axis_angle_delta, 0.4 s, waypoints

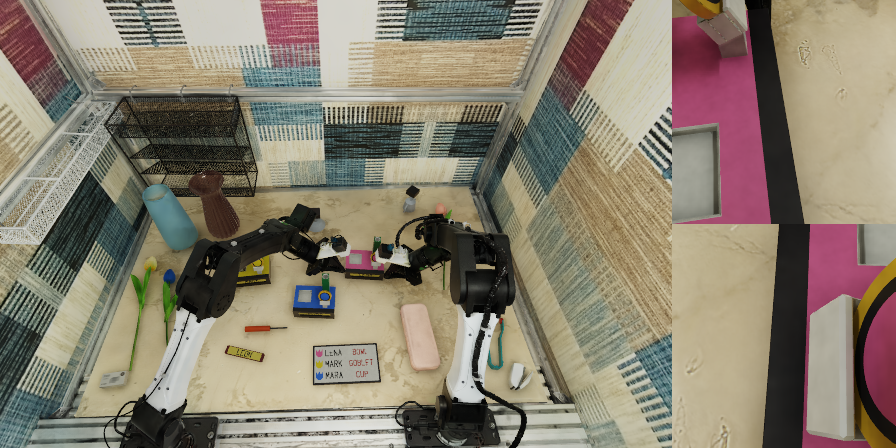R 379 -214 25, 1 69 -72, 100 -4 -2, 0. L 398 -78 36, -18 -78 -59, -97 23 0, 0. Camera -116 -60 887, 62 -1 -78, -3 -100 -1

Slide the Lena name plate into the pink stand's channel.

right position: 0.2 -1.1 0.5; rotation: 0.79 -0.56 0.26 1.8
left position: -0.2 0.4 -0.3; rotation: -0.62 0.25 -0.74 1.1
